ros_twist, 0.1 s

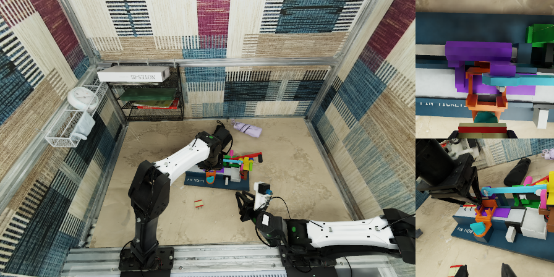R 181 -57 168, 87 43 -26, 30 -86 -42, 29. L 335 55 120, 24 0 -97, -9 -100 -2, 35. Camera -109 69 863, 63 0 -78, -2 -100 -1

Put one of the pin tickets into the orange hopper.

right_twist: {linear: {x: 0.000, y: 0.000, z: 0.000}, angular: {x: 0.00, y: 0.00, z: 0.00}}
right_gripper: {position: 0.029}
left_twist: {linear: {x: 0.020, y: 0.001, z: -0.034}, angular: {x: -0.01, y: 0.00, z: -0.02}}
left_gripper: {position: 0.032}
